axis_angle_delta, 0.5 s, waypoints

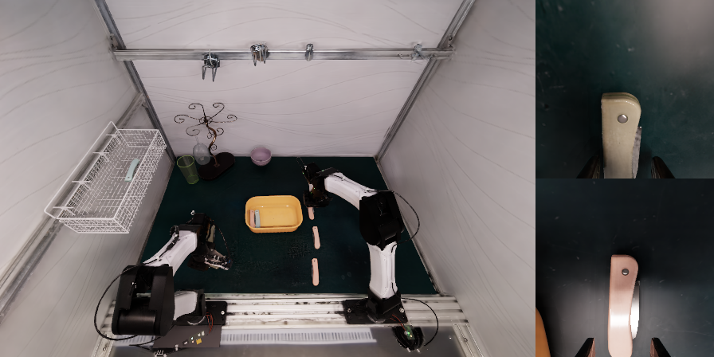R 407 -143 51, 16 0 -99, 0 -100 0, 37. L 166 301 22, -2 1 -100, -97 26 2, 37. Camera -124 68 879, 64 -1 -77, -1 -100 0

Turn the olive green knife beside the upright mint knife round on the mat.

right position: 0.0 0.0 0.0; rotation: 0.30 -0.95 0.10 0.1; gripper: 3.7
left position: 0.0 -0.2 -1.4; rotation: 0.01 -0.42 -0.91 0.5; gripper: 3.2
